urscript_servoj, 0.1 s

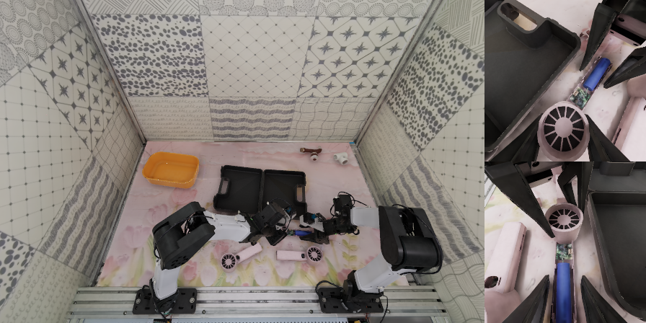R joints -3 93 33 -26 -49 -86, 230 -191 22, 9 76 -65, 99 -11 0, 43. L joints -60 110 59 0 -1 1, 237 -94 36, 32 -55 -77, -86 -50 0, 58. Camera -120 62 886, 64 -1 -77, -1 -100 1
servoj([-0.0533, 1.6317, 0.5824, -0.4549, -0.8635, -1.4955]) # right
rq_move(133) # right
servoj([-1.0391, 1.9199, 1.0371, -0.0006, -0.0101, 0.0198]) # left
rq_move(91) # left

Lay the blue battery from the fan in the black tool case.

rq_move(142) # right
rq_move(141) # left
